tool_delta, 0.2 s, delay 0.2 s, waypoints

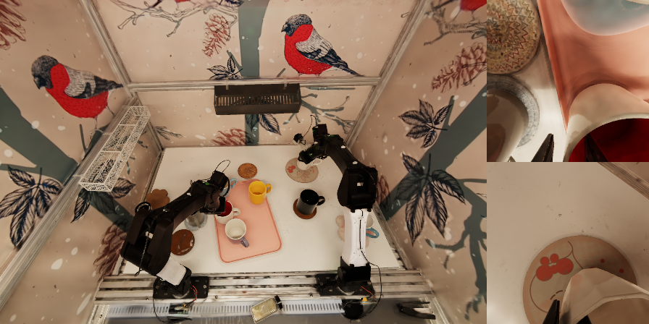R 285 774 677, -29 87 39, 79 -1 62, 13. L -143 803 403, -5 98 19, 100 5 2, 26. Camera 873, -1 76 65, 100 2 0

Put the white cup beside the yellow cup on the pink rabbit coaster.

R494490506502498500515 L502502500499500499474
